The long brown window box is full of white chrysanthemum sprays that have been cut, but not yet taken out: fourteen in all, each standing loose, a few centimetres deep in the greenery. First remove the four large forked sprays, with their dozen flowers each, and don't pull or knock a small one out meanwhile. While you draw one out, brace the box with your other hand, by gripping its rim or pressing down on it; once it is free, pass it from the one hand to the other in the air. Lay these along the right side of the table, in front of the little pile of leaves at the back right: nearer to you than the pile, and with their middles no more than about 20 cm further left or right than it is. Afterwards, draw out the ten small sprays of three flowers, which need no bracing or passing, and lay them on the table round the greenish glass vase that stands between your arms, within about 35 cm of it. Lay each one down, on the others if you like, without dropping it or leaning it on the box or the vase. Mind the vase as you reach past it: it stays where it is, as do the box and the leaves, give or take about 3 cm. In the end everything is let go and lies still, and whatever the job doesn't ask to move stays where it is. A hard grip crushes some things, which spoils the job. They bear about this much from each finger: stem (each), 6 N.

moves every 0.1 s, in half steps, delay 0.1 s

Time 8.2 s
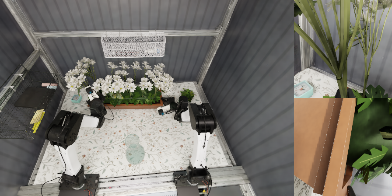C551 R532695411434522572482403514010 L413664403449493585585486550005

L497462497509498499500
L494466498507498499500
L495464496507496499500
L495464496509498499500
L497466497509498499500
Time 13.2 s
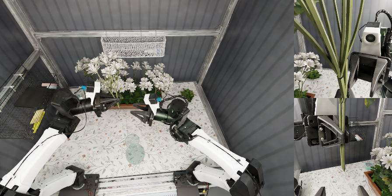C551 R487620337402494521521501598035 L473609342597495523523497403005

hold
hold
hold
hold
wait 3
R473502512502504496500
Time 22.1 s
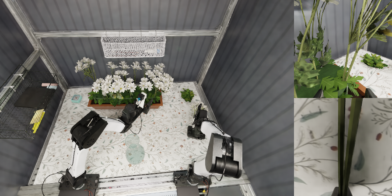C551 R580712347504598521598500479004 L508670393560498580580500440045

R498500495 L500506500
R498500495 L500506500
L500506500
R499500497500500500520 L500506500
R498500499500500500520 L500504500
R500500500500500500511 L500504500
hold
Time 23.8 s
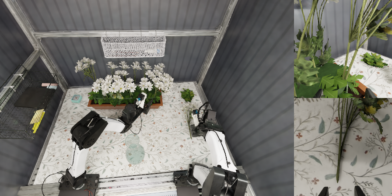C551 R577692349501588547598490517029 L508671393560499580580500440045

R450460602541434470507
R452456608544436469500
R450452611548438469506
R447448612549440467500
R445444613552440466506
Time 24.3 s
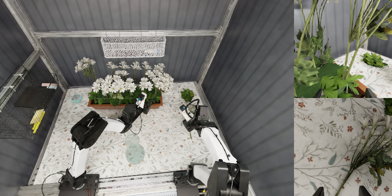C551 R567688363493579561580468551039 L508671393560499580580500440045

R444440615554442465500
R442440614557442464507
R440438614560444462505
R439438613562446461506
R439436611564446462500
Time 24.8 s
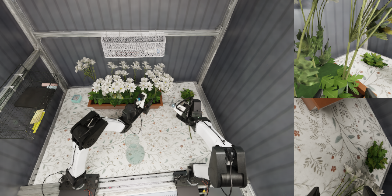C551 R558682381483564575549439562050 L508671393560499580580500440045

R443446602563446464505
R445456592563444466500
R448478576562438468500
R452494562558434471500
R456506551559432473500 L509492508511492509500
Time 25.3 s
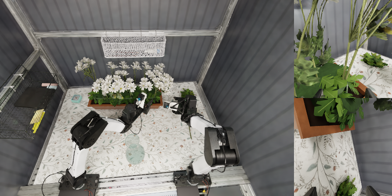C551 R548682397464545582510415551055 L508671393560499580580500440045

R464512543560432476500 L520484519523486517500
R458516543561432478500 L532476527531482520500
R452518540562434483500 L537462531535482519500
R441514540550450489500 L535460530532486516500
R437512536538468492500 L532464531528488512500
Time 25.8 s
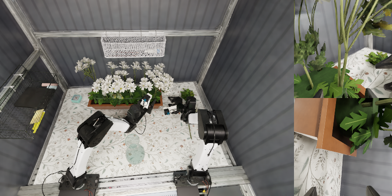C551 R542693405439530573486405527055 L515672396556496583583515445045

R432510536526482496489 L522468529521490507500
R426516536518488499489 L514472528516492503500
R448516525511494500493 L506474518513494501500
R477514514506500501500 L501474513509496499500
R497506507504504500500 L499476508509498499500
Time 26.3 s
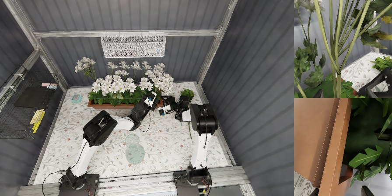C551 R531695410432525569482403517044 L518670399553492584584521449045

R501504507504504502500 L499476508507498499500
R501506507 L499476508507498499500
R501506507 L499476508507498499500
R500508504 L499480506507498499500
R501508503 L498488504
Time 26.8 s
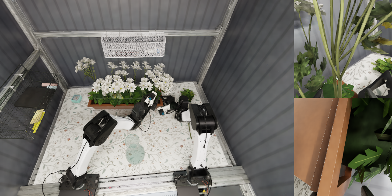C551 R532695411433523571482403515044 L519668400553490584584521450045

R499504502 L499494502
hold
hold
hold
hold
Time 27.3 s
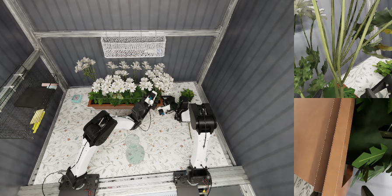C551 R532695411434523572483403515044 L519667400553489584584522450045

L499500506500500500469
L502500512500500500469
L503500512500500500483
L505502509
R498500499500500500464 L501506507497500503492
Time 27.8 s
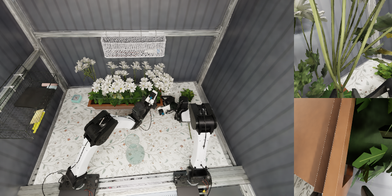C551 R532695411434523571483403515044 L520666401553487584584522451015

R498500499500500500464 L500508504497500503492
R500500500500500500482 L500510504
L501512503
L502510501
L502510501
L502510501
L502510501
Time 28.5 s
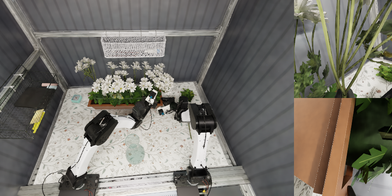C551 R532695411434522571483403515011 L519666401552487585585522451005

L501506507
L501500513
L502484505496500505500
L504470495494500504500
L501470492
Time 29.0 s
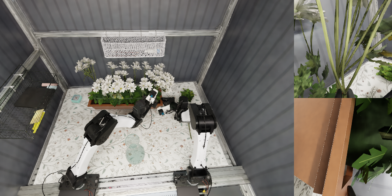C551 R532695411434522571483403515011 L520666403552489585584522451005

L501460487
L498450488501500498500
L499442487
L497438486505500493500
L497432486508500492500
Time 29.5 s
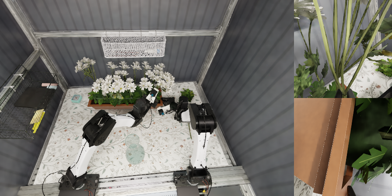C551 R532695411434522571483403515011 L520666403553494585583523450005

L498426484508500491500
L498420484508500491500
L499414482509500489500
L499414482512500488500
L499414482513500486500
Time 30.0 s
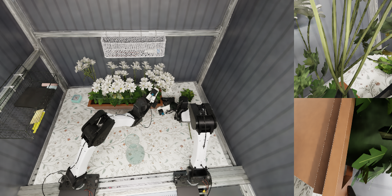C551 R532695411434522571483403515011 L520666403553497585583524449005

L498414484513500486500
L498414484513500486500
L499414482514500487500
L501414483515500485500
L500418485515500485500
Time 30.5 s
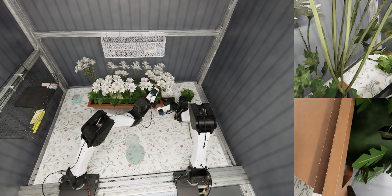C551 R532695411434522571483403515011 L520665402553498585583524449005

L498436490512500488500
L497466497508500492500
L497494503
L498514506
L498516506
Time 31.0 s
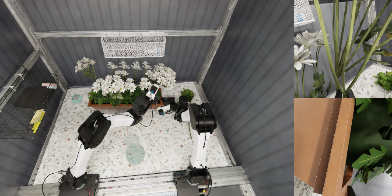C551 R532695411434522571483403515011 L520653400553488584584522450005

L499516506
L500516504
L501516503
L501516503
L502516501
L502516501
L502514501
R500502500500500500520 L506482470483508504500
R500502500500500500519 L511448435472518505500
R534482471492500509512 L499414406465528507500
R566462443486502518500 L485374383467536501500
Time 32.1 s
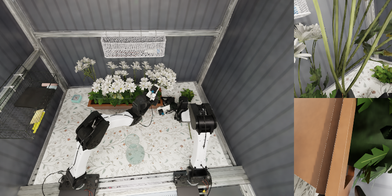C551 R532696411434524571484403517029 L521653397555497583582521447005

R541430409478496532500 L458380380474544495500
R500394398477490543500 L437418388477550497500
R446378392475482548500 L427464392478556501500
R420386387469476552500 L417478404480556502500
R417400384461476551500 L414468400483558499500
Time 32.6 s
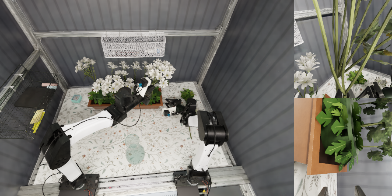C551 R536682396430520568503405532029 L510627377575500566566512426005

R422408384456476551500 L417448390487562494500
R426412383453476549500 L418438382489564491500
R426412383449476548500 L418440378488566493500
R425414385446476544500 L418446378485566494500
R428418384444474544500 L417452375485568496500
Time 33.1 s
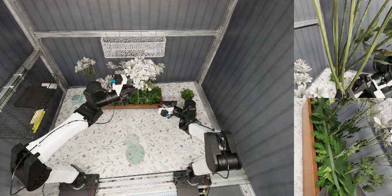C551 R520662375417511554525420554029 L490613362591496541541507409005

R431422386441474540500 L417454375482568497500
R433428387438474539500 L415450374481570498500
R432424390437476536500 L444466402483554499500
R431416397436476533500 L472478427489538500500
R431402412436480533500 L495488452493524501500
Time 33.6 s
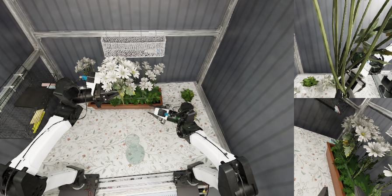C551 R505645352406504535528450582029 L474603346599494510510500401005

R432392425436482533500 L496494468495514502500
R428388441436484533506 L497496477497508501500
R424384454434486533506 L497494481
R451416477453494523500 L499494487
R479454498470502513500 L499496491
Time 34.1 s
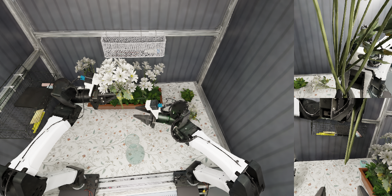C551 R488625337402496518518490598035 L474602342600494502502498400005

R501486507486506507500
R506490507496506505500
R507486505502504505500 L500504504
R506486502505504504500 L500502504
R506486501506502502500 L500502504
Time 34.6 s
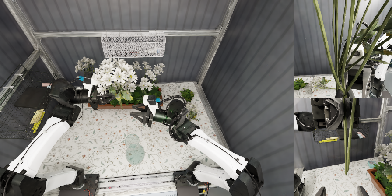C551 R486623337402496519519503598035 L473602341600494501501498400005

R505486498507502503500 L501502503
R503486497507500503500 L501502503
R503488497507500503500 L499502502
R503490497506500502500 L498502504
R503492497 L498502504
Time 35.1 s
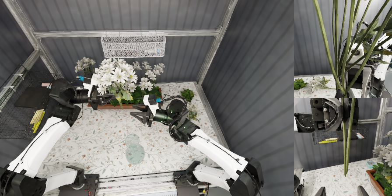C551 R486622337402495520520502598035 L473602341600494501501498400005

R503496499 L501502503
hold
hold
hold
hold
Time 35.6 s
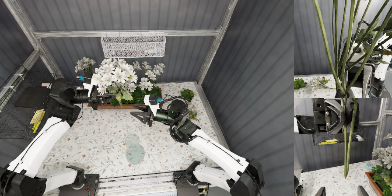C551 R487621337402494520520501598035 L473602341600494502501498400005

R477510512493502491500
R461516520487504484500
R451520527485506480500
R450522520486504483495
R457520514488502486495
R463514510491500490500
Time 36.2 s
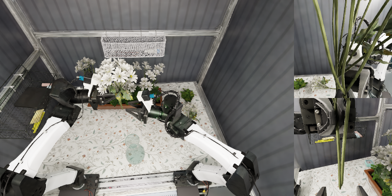C551 R480621340402500522522503598032 L473602341600494502502498400005

R468508508494500493500
R472506503495500496500
R473506502495498496500
R478506501495498496500
R478506501495498496500
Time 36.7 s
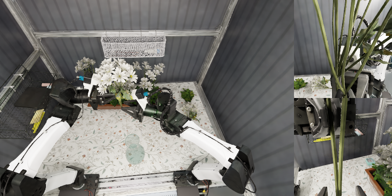C551 R476621342402503522522504598030 L473602341600494502502498400005

R477508499495498496500
R477510497495498496500
R482510497495498496500
R488510497495498496500
R488508497
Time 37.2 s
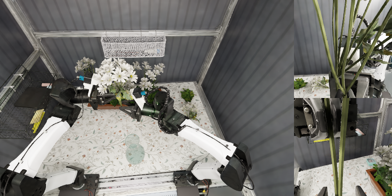C551 R474621342402503521521504598030 L474602341600494502502498400005

R490508498
R490508498
R491508496
R494506498
R496502498
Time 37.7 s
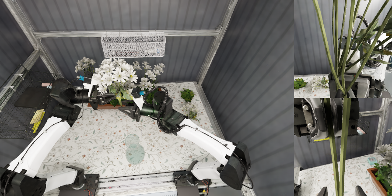C551 R472622342402505520520506598030 L474602341600494502502498400005

hold
hold
hold
hold
R500500500500500500476
R500500500500500500476
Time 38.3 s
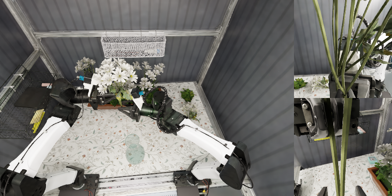C551 R472622342402505520521506598024 L474602341600494502502498400005

R500500500500500500489
hold
hold
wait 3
L500500500500500500530
L500500500500500500530
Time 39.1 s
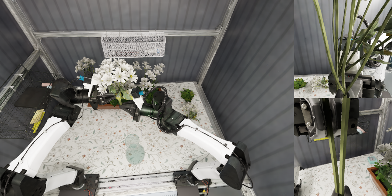C551 R472622342402506521521506598004 L474602341600494502502498400011

L500500500500500500517
hold
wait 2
R546496494495514496500 L457506503498476504500
R592494489489528491500 L414510509499454508500
R633504485485538485500 L394540529498436510500
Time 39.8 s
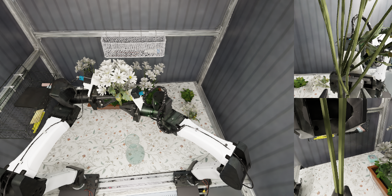C551 R476622341403508523524507597004 L469602343599496511511496401034

R650520490483546480500 L403568543498432510500
R644566503478548471500 L421604568492434509500
R634606512472548464500 L420620590487430510500
R633630516470546459500 L416616595490428509506
R633628514472544458500 L414600585496426509506
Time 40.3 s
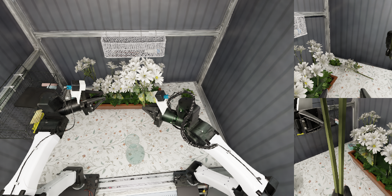C551 R501621339413516546548508587004 L453617352587502549549493413035

R635618506475542461500 L411588580501426509505
R633614500476538464500 L407580580504424511500
R631614493473538467500 L404576581507424509500
R627612487472536468500 L401574584507422509500
R621610478470532474500 L400574586506422507500
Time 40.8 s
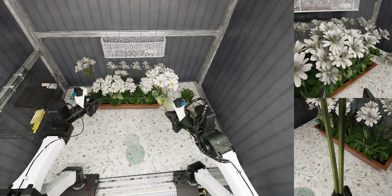C551 R529637341437538568574505567004 L438639367557512581582490444041

R617612472468530478500 L400572586506422507500
R611610465467528481500 L405566585507428505505
R604606460467526486500 L408560587507434505505
R596604454467524490500 L420550596507454505500
R592604452468522493500 L432542603507474505500
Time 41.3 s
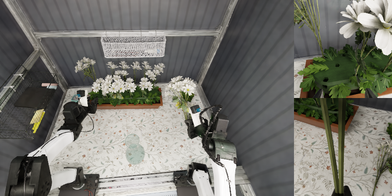C551 R557653340468557575592502538004 L421662384516523596599494485045

R587602450468522497500 L450524618508496508500
R581600452471522503500 L456506627511512509500
R579600453472522505500 L477484588513516510500
R577598457473522506500 L499474543514516508500
R576600461472520503500 L513470510513514506500
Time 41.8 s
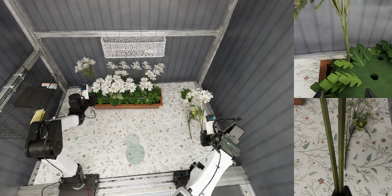C551 R580671332491573568599503510004 L411674405509529595600496492045

R577604463471520503500 L513468506514510504500
R574616464464516498500 L509470504512508503500
R574624464459514493500 L507472505512506503500
R564630467456508492500 L507476505510506502500
R561632465452506490500 L503480503508504501500
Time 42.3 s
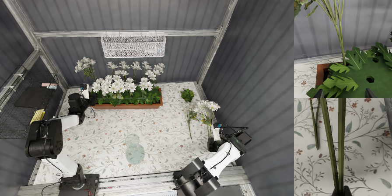C551 R596692327497586550600506495004 L412673405513526596599497488045

R544614473458502491500 L501486503
R527596479466500492500 L499490502
R513558486479500493500 L497494501
R504534486489502495500 L496498500
R495516487494504499500
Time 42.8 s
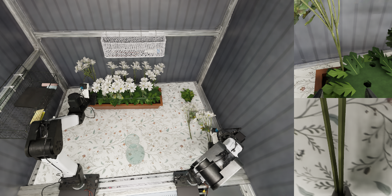C551 R604710324501596529600501494004 L413671406514523596599498486045

R486514487496504505500
R478514484497502507500
R476514485496502509500
R480512487497502507500
R486506492
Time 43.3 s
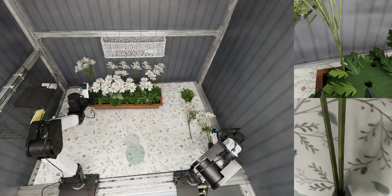C551 R604711323502596528600500493004 L413671406514523596599498486045

R493502497
R494500498
hold
hold
hold
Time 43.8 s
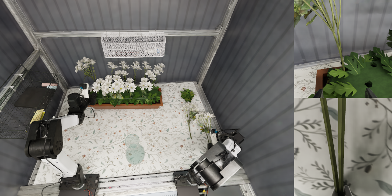C551 R603712322502596528600500493004 L413671406514523596599498486045

hold
hold
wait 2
R499500502500500500520
R499500502500500500520
R499500502500500500511
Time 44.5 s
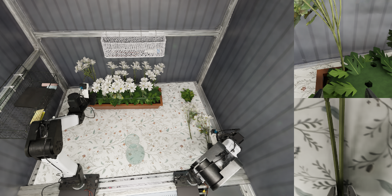C551 R603712322502596527600501492018 L413671406514523596599498486045

hold
hold
hold
R488456508512478497500
R474412515523460492500
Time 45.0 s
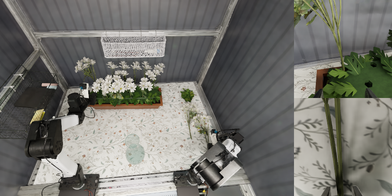C551 R603712322501596528600501493023 L413671406514523596599498486045

R453398543532442486500
R439406567536434483500
R417436586533430484508
R411452595533432484508
R418452604535438478508
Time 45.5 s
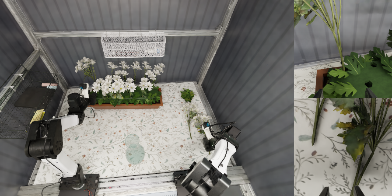C551 R589696334495588547594488533031 L413671406514523596599498486045

R426452612542444474500
R430452618545448471507
R435450620548452470505
R440448624549456467506
R442446630553458464500
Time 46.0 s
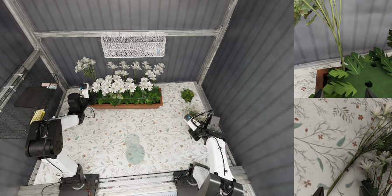C551 R571689352483577561572467562040 L413671406514523596599498486045

R441440633557458459506
R441432638561460459505
R440422646566460457507
R439410652573462457505
R442408651576460459506
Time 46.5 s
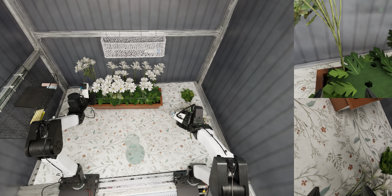C551 R554687371473565571541441570050 L413671406514523596599498486045

R442414645578460460500
R457436630577456463500
R466454614573450466500
R479476595571442472500 L506510527498504495500
R488488584572436474500 L511522555496508489500
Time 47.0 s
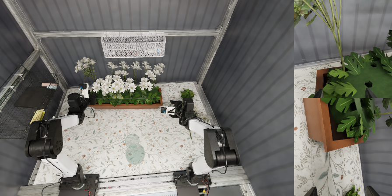C551 R543685391460548578508417555054 L413670406514523596599498486045

R490496579572436479500 L515536581493510486500
R484502574573434481500 L517564588487512484500
R463496567563450486500 L518568586487512486500
R451492559550468491500 L519558587490512487500
R445490553537484494489 L519540567493510491500
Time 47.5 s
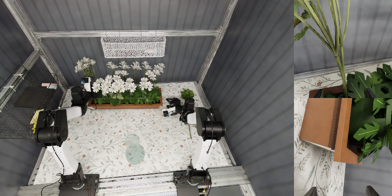C551 R540695404437531571486405529054 L413672422519522596598493482045

R439498552528492495489 L520532545494508493500
R461498540521496496494 L520536519492506494500
R488496532515504496500 L518540510491504496500
R510490526512508497500 L515544504490504498500
R515488526512508497500 L514546504490504498500
